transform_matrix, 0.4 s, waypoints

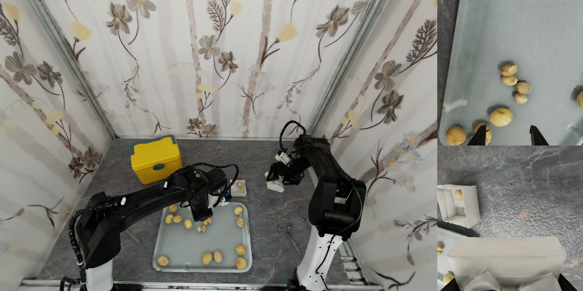R 391 -296 116, 2 43 -90, 0 -90 -43, 72. L 246 12 104, 1 -2 -100, -94 -35 0, 38. Camera -44 -50 803, 68 0 -73, 1 -100 1
right matrix: 1.000 0.002 0.015 0.391 -0.005 -0.905 0.426 -0.296 0.015 -0.426 -0.904 0.116; gripper: 0.072
left matrix: 0.346 -0.938 0.007 0.246 -0.938 -0.346 -0.021 0.012 0.022 0.000 -1.000 0.104; gripper: 0.038

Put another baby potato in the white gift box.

right matrix: 1.000 0.003 0.016 0.391 -0.005 -0.904 0.428 -0.296 0.016 -0.428 -0.904 0.116; gripper: 0.069
left matrix: 0.312 -0.950 -0.015 0.230 -0.950 -0.312 0.006 0.026 -0.010 0.012 -1.000 0.113; gripper: 0.039
